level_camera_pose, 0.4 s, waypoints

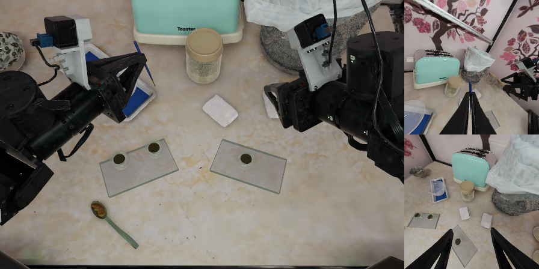R 153 457 313, -38 59 71, 88 -1 48, 68. L -89 418 323, 66 3 75, 70 -38 -60, 2. Camera 695, 2 90 43, 100 -3 0
R538614328462559571588499548068 L478605331566503575570462440002

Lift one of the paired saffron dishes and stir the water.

R514632323453556568582499557067 L478604331566503575570462440000
